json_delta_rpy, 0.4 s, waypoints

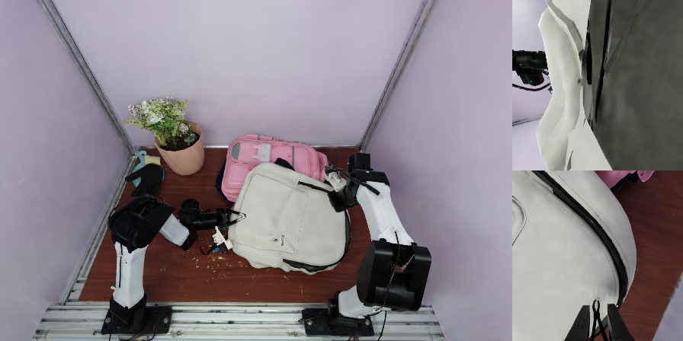R 333 -341 157, 33 2 -94, 34 -93 10, 14. L 310 -5 96, 14 -99 -5, 30 9 -95, 29. Camera -120 -71 876, 64 2 -77, 1 -100 -1

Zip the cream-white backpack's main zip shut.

{"right": {"position": {"x": -37.5, "y": -9.5, "z": -6.9}, "rotation": {"roll": 4.0, "pitch": 2.3, "yaw": -22.1}, "grip": 0.00}, "left": {"position": {"x": 3.7, "y": -5.3, "z": 7.2}, "rotation": {"roll": 0.0, "pitch": -1.6, "yaw": 5.6}, "grip": 0.00}}
